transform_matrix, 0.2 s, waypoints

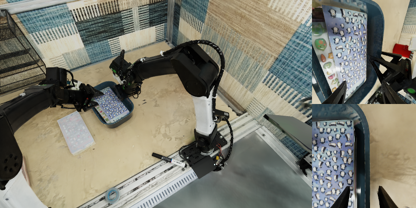R 390 -105 55, 38 21 -90, 14 -98 -17, 45. L 385 11 110, 12 -72 -68, 10 -67 73, 53. Camera -136 7 701, 51 -28 -81, -49 -87 0
right matrix: 0.916 0.142 0.375 0.390 0.064 -0.975 0.212 -0.105 0.396 -0.170 -0.902 0.055; gripper: 0.045
left matrix: 0.988 0.101 0.120 0.385 0.156 -0.673 -0.722 0.011 0.008 0.732 -0.681 0.110; gripper: 0.053

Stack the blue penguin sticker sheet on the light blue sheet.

right matrix: 0.915 0.140 0.379 0.389 0.061 -0.975 0.212 -0.106 0.399 -0.171 -0.901 0.046; gripper: 0.046
left matrix: 0.986 0.127 0.109 0.380 0.167 -0.691 -0.703 0.011 -0.014 0.711 -0.703 0.092; gripper: 0.054
